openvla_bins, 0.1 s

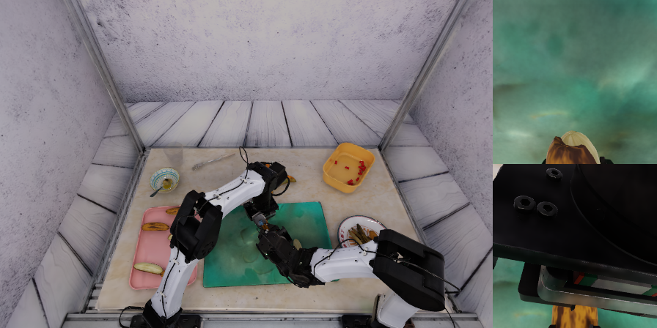R 65 214 858, -26 -33 91, 84 -54 4, 16. L 51 196 904, 3 68 73, 91 -32 26, 24. Camera 888, -1 -66 -75

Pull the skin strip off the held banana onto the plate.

128 128 128 127 129 127 41 128 128 128 128 128 128 69
